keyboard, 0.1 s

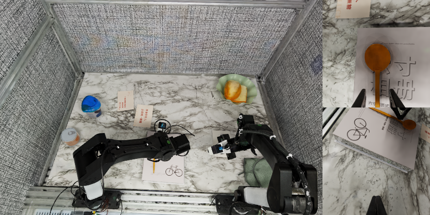R 220 823 323, -74 68 3, -23 -29 93, 0. L -25 852 351, -20 86 47, 97 23 -1, 29. Camera 933, 0 83 56, 100 0 0

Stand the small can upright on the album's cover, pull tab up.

-
